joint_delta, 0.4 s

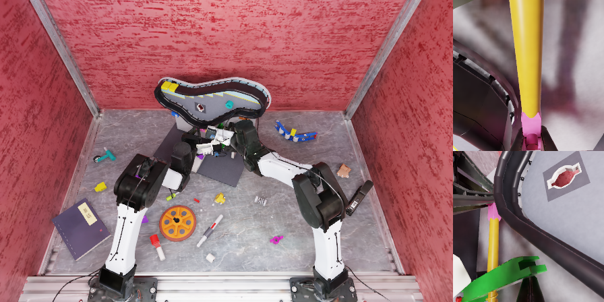R joints 31 119 81 16 3 -57, 522 -5 160, 83 42 -38, 52 -31 80, 0. L joints -22 134 67 67 -11 90, 560 108 109, 98 -21 -1, -1 2 -100, 14. Camera -132 21 962, 57 -3 -82, -1 -100 3

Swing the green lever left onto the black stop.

L491501500503486498486
